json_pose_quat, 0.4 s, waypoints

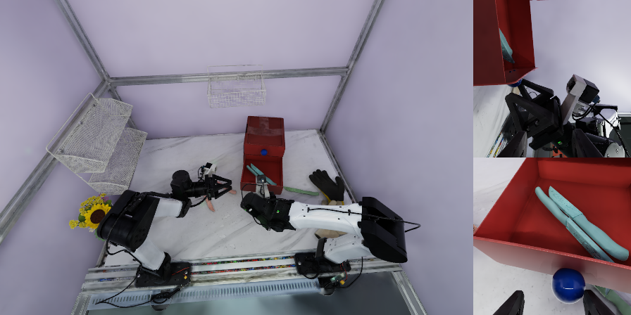R 252 -85 127, 81 2 -58, 2 -100 -1, 50. L 268 39 187, 7 -100 -2, -2 -2 100, 38. Camera -126 19 847, 63 -3 -78, -7 -100 -2
{"right": {"position": [0.252, -0.085, 0.127], "rotation": [0.008, -0.889, -0.007, -0.458], "gripper": 0.050}, "left": {"position": [0.268, 0.039, 0.187], "rotation": [0.700, 0.713, 0.016, 0.031], "gripper": 0.038}}

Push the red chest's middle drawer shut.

{"right": {"position": [0.314, -0.096, 0.129], "rotation": [-0.004, -0.856, 0.023, -0.516]}, "left": {"position": [0.262, 0.034, 0.182], "rotation": [0.705, 0.709, 0.017, 0.001], "gripper": 0.037}}
